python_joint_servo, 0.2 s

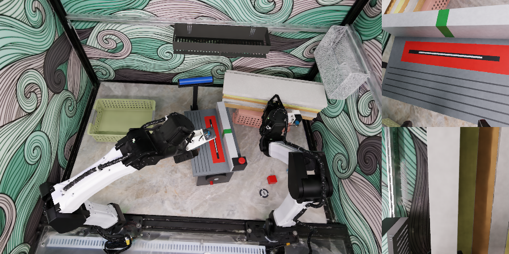R joints 5 102 49 52 23 91, 501 -324 229, 95 -31 -1, -1 1 -100, 15. L joints -55 79 94 -61 -8 23, 220 19 338, 50 -49 -72, -86 -35 -36, 50. Camera -122 28 1000, 51 0 -86, 4 -100 2
right.servo_j([0.095, 1.788, 0.856, 0.900, 0.410, 1.580])
right.gripper.move(0.015)
left.servo_j([-0.963, 1.380, 1.632, -1.062, -0.139, 0.396])
left.gripper.move(0.050)

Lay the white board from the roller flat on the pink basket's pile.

right.servo_j([0.078, 1.752, 0.870, 0.856, 0.386, 1.578])
right.gripper.move(0.000)
